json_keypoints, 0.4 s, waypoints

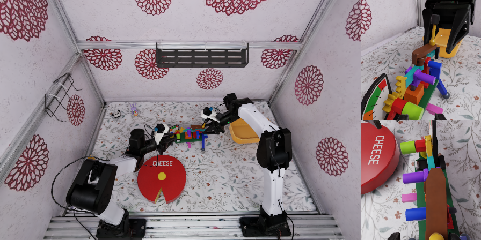R 413 -72 158, -6 79 -61, 100 1 -8, 42. L 356 93 167, 50 -85 -17, -86 -51 -1, 22. Camera -129 61 885, 64 -1 -77, -1 -100 0
{"right": {"points": [419.8, -166.5, 231.2, 381.8, -72.3, 160.3, 443.3, -71.5, 155.1]}, "left": {"points": [295.8, 194.2, 188.2, 338.0, 81.8, 167.2, 374.4, 103.3, 167.7]}}

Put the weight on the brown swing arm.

{"right": {"points": [425.8, -165.1, 234.3, 391.6, -69.9, 162.6, 453.8, -69.1, 161.1]}, "left": {"points": [295.6, 195.3, 189.0, 337.1, 82.6, 168.2, 374.2, 104.4, 168.2]}}
